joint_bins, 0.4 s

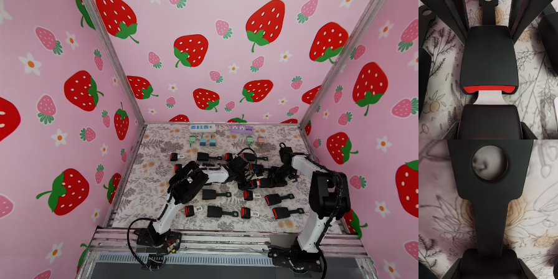R joints 5 113 75 -54 -18 86, 337 -223 23, -6 30 -95, -99 -15 2, 47. L joints -46 126 80 -4 26 28, 322 -123 19, 10 -71 -69, -99 -14 0, 53. Camera -108 49 903, 62 9 -78, 13 -99 -1

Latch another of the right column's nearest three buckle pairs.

125 113 140 96 122 122 192 126 107 127 111 129 127 173
